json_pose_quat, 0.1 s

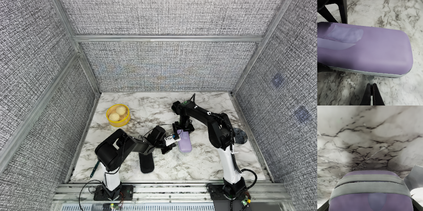R 339 -91 31, -17 -1 -99, 10 -100 -1, 83. L 256 -31 29, 19 -77 -60, -97 -22 -2, 3. Camera -123 68 887, 64 0 -77, 0 -100 0
{"right": {"position": [0.339, -0.091, 0.031], "rotation": [0.001, -0.995, -0.050, 0.086], "gripper": 0.083}, "left": {"position": [0.256, -0.031, 0.029], "rotation": [0.271, 0.699, -0.560, 0.352], "gripper": 0.003}}

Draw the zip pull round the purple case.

{"right": {"position": [0.339, -0.093, 0.030], "rotation": [-0.011, -0.993, -0.080, 0.091], "gripper": 0.073}, "left": {"position": [0.267, -0.033, 0.031], "rotation": [0.279, 0.702, -0.553, 0.352], "gripper": 0.000}}
